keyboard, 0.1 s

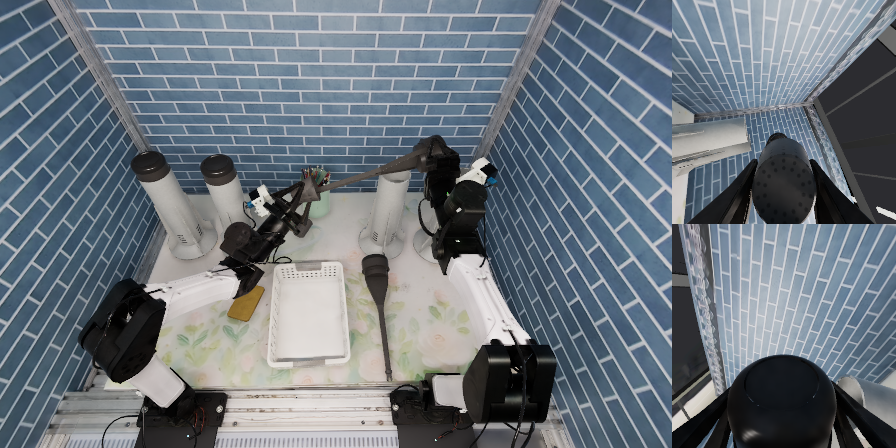R 235 446 578, -7 -20 98, 23 95 21, 86. L -71 516 523, 60 -36 72, -25 -93 -27, 54. Camera 881, 1 77 64, 100 -1 0

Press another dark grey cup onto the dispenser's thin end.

R> d1 x41 L> d2 w1 x40
